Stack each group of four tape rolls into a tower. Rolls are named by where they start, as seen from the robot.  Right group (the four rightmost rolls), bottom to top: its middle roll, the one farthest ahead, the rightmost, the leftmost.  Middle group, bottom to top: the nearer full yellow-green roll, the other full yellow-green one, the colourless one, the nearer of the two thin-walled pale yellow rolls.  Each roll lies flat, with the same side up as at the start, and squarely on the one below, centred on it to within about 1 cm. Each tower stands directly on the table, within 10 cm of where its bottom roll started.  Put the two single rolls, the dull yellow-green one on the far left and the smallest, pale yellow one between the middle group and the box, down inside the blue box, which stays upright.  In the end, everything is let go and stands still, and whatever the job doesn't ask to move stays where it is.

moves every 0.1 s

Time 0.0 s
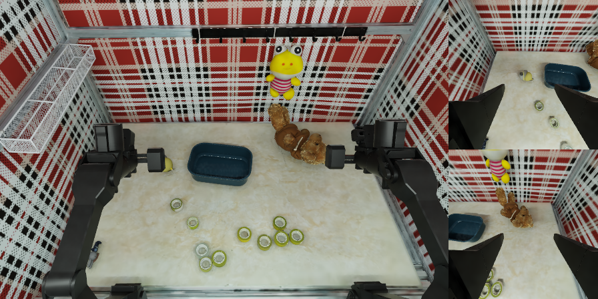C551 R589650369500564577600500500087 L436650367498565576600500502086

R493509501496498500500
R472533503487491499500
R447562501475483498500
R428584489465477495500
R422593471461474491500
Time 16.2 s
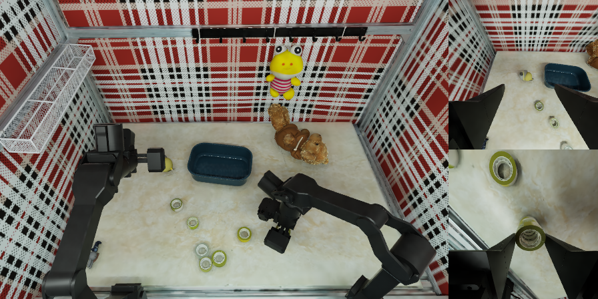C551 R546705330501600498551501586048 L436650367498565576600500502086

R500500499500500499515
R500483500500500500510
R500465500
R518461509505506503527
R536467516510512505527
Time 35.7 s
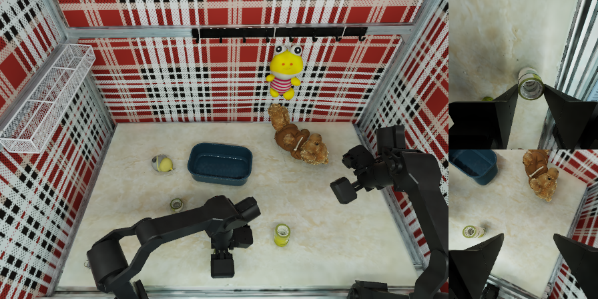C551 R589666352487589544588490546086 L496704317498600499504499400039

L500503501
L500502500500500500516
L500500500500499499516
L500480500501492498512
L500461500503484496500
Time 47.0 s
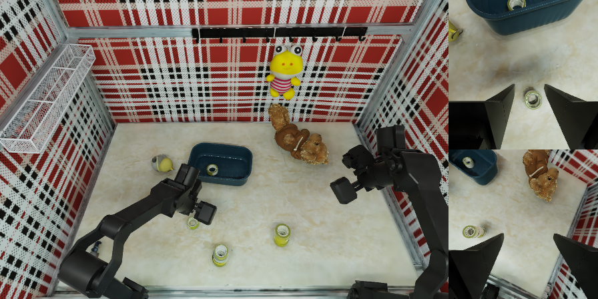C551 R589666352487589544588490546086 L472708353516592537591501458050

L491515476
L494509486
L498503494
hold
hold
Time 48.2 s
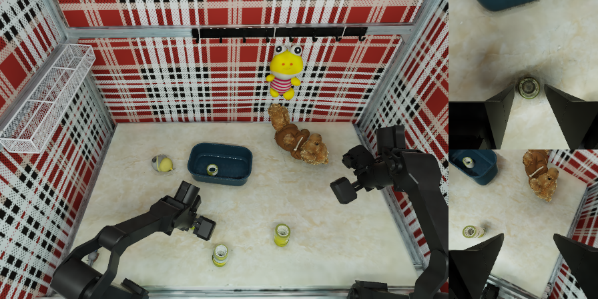C551 R589666352487589544588490546086 L471716346516591537591502458050

L500511500
L500507500500500500480
L501503500500500500480
L501501500500500500491
L500500500499500500495
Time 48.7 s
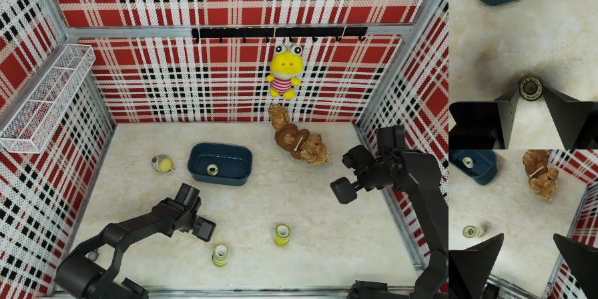C551 R589666352487589544588490546086 L471718346516591538591502458036

L500490499499500500495
L500479500500500500494
L509472516500501500504
L519472531
L524472538
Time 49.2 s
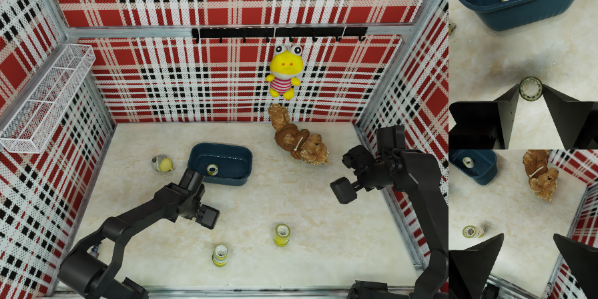C551 R589666352487589544588490546086 L476708354516592537591502458036

L524472537
L523472538
L523472538
L523473537
L523472537
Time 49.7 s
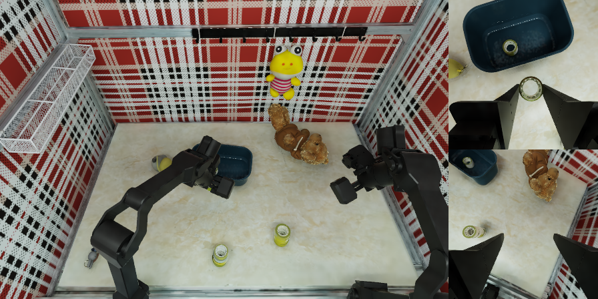C551 R589666352487589544588490546086 L487695373516592536590501457036

L523472538
L523472538
L522472537
L523473537
L514482522
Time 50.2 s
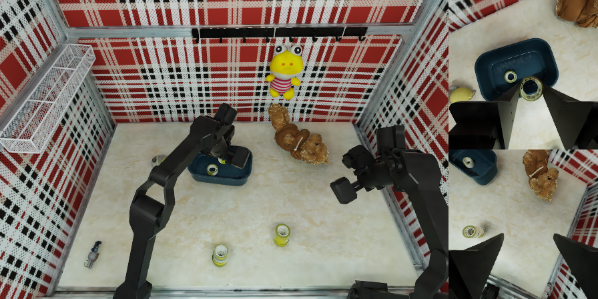C551 R589666352487589544588490546086 L499682391516592536590501457036

L504495507
hold
hold
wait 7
L502516512
L504555537
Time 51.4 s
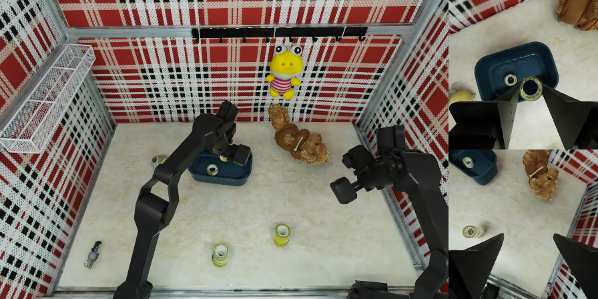C551 R589666352487589544588490546086 L499687396516592536590502457036

L503587554
L499581544
L499539519
L501506504
L502497500
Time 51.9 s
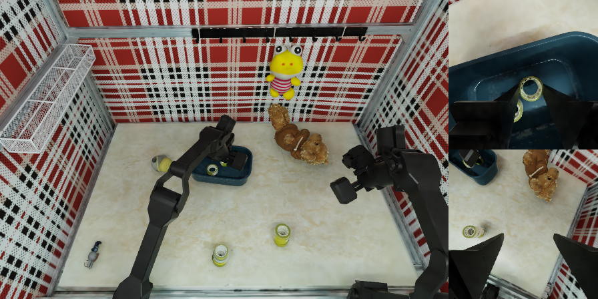C551 R589666352487589544588490546086 L499712409515592536591501458036

hold
hold
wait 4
L499506500
L500512500
L500515499
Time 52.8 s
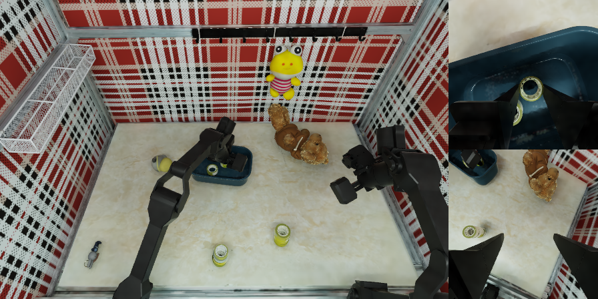C551 R589666352487589544588490546086 L499715409515592536591502458036

L500513500
L500509500
L501504500
L500502500500499500516
L499501500500499500516
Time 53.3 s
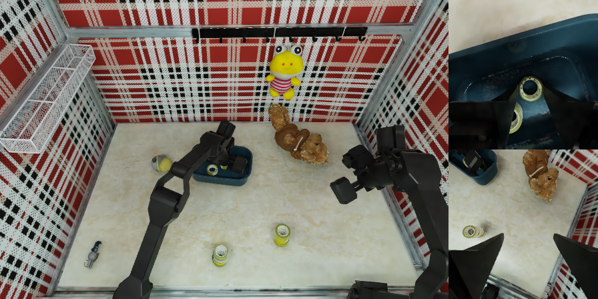C551 R589666352487589544588490546086 L499717409515592536591501458047

L500483499500500500510
L501465499
L487461489506494498535
L474467478512488497535
L468474471514485497521
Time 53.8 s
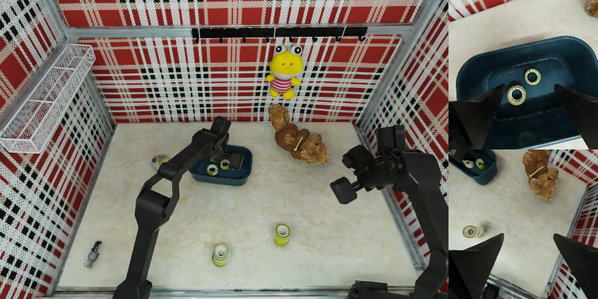C551 R589666352487589544588490546086 L493703403513588546594503467086

L468472472515485496500
L468470472515486496500
L467473472514486497500
L467472471514486497500
L467472471515485497500
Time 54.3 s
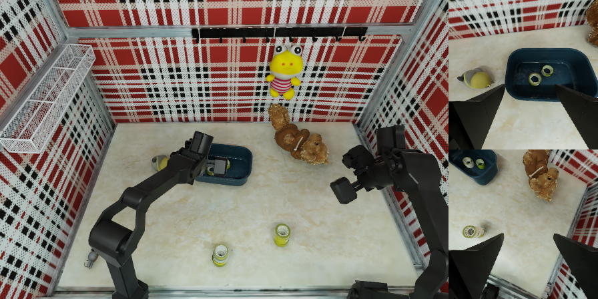C551 R589666352487589544588490546086 L477688389503572569600504491086

L481483483509491498500
L494494494503497499500
hold
hold
hold
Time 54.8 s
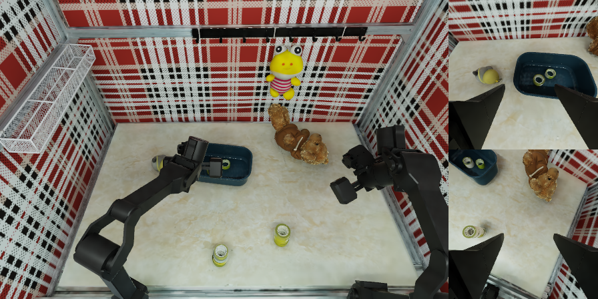C551 R589666352487589544588490546086 L474685386500568573600503497086

hold
hold
hold
hold
hold
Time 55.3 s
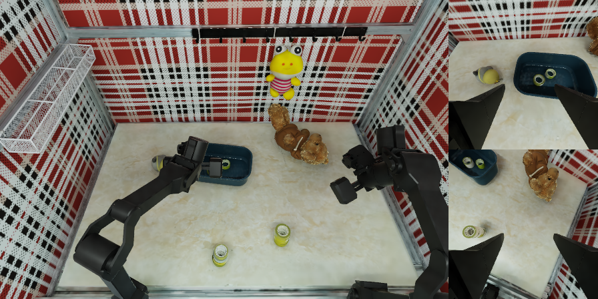C551 R589666352487589544588490546086 L474685386500568573600503497086

hold
hold
hold
hold
hold
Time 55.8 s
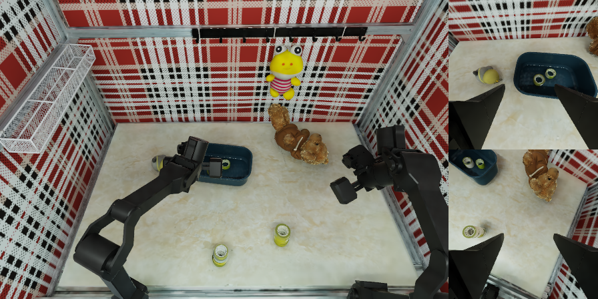C551 R589666352487589544588490546086 L474685386500568573600503497086

done
